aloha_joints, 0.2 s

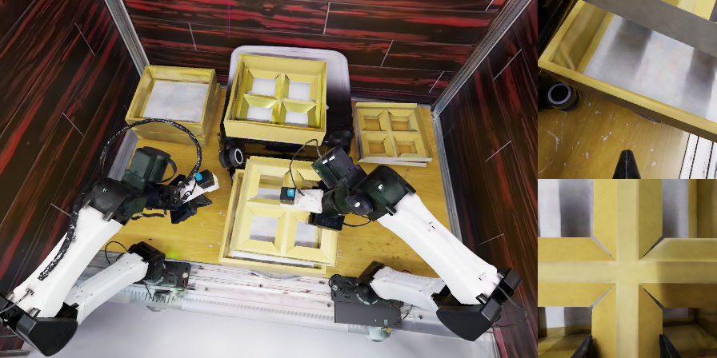R joints 47 66 73 -76 -9 -39, 138 -114 237, 12 37 -92, 99 -7 10, 45. L joints -23 46 49 -59 30 37, 152 147 212, 25 -66 -71, -94 -35 -1, 0. Camera -132 -25 914, 46 3 -89, 8 -100 1
[-0.408, 0.794, 0.861, -1.028, 0.529, 0.650, 0.00, 0.814, 1.153, 1.274, -1.323, -0.162, -0.676, 0.48]

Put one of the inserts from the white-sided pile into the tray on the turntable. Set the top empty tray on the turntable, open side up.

[-0.399, 0.793, 0.854, -1.038, 0.549, 0.659, 0.00, 0.842, 1.187, 1.266, -1.279, -0.130, -0.658, 0.36]
